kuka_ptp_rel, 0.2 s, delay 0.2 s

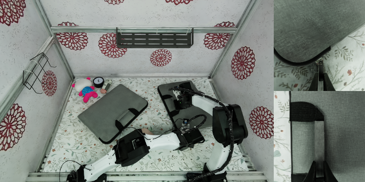R joints 10 110 73 -31 -2 -3, 427 -224 57, 39 9 -92, 24 -97 0, 13. L joints -74 141 110 -29 -19 -54, 220 -240 23, 46 -37 -80, -31 -92 25, 9. Camera -118 56 873, 64 -1 -77, -1 -100 0

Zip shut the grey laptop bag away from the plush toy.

R: GRIP(0.0)
L: PTP_REL {A1 0.02, A2 3.11, A3 6.17, A4 -2.42, A5 0.12, A6 -0.05}
L: GRIP(0.0)
